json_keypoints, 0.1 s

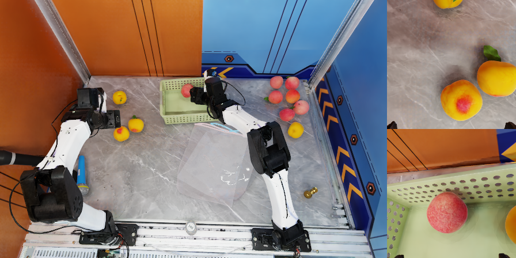R 578 -6 114, 75 41 -52, 23 -90 -38, 72. L 395 350 155, 54 6 -84, 12 -99 0, 82. Camera -99 -11 933, 51 3 -86, 3 -100 -1
{"right": {"points": [487.6, -55.6, 175.9, 567.1, 34.8, 131.2, 588.2, -47.5, 96.4]}, "left": {"points": [330.2, 342.1, 255.6, 400.9, 299.2, 154.8, 388.6, 400.4, 154.7]}}

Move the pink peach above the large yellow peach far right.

{"right": {"points": [487.7, -50.3, 178.9, 568.5, 41.5, 138.9, 590.8, -40.9, 102.5]}, "left": {"points": [330.4, 342.1, 255.7, 400.9, 299.0, 154.8, 388.6, 400.6, 154.7]}}
